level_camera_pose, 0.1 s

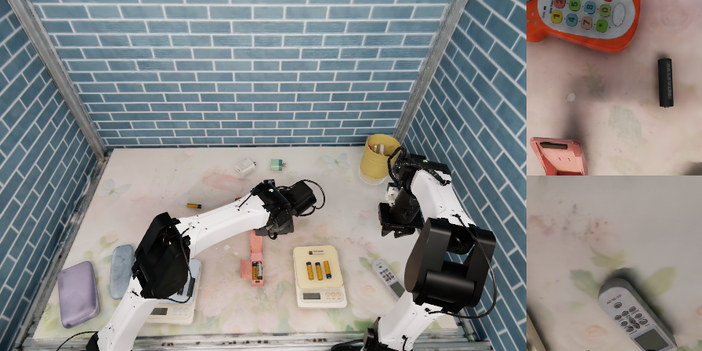R 352 732 439, 0 100 -1, 99 0 -14, 30. L 27 757 479, -6 89 45, 99 0 12, 29. Camera 866, 1 75 66, 100 -1 0
R588683360500600499599500486030 L507689370494589545599500512029

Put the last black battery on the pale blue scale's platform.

L512691373492586551599501513030
